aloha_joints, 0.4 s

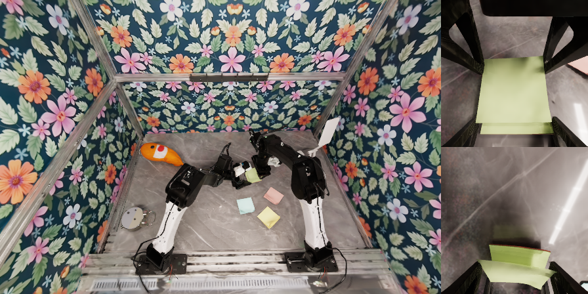R joints 21 130 109 -68 0 100, 413 -146 41, 0 1 -100, -98 -19 -1, 74. L joints -33 133 76 21 40 25, 398 -84 13, 16 -87 -47, -98 -18 0, 81. Camera -122 62 893, 64 0 -77, -1 -100 -1
[-0.575, 2.318, 1.319, 0.359, 0.696, 0.436, 0.86, 0.364, 2.275, 1.903, -1.191, -0.003, 1.752, 0.79]

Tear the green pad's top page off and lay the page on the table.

[-0.584, 2.325, 1.340, 0.346, 0.693, 0.424, 0.85, 0.302, 2.248, 1.947, -1.271, 0.006, 1.690, 0.76]
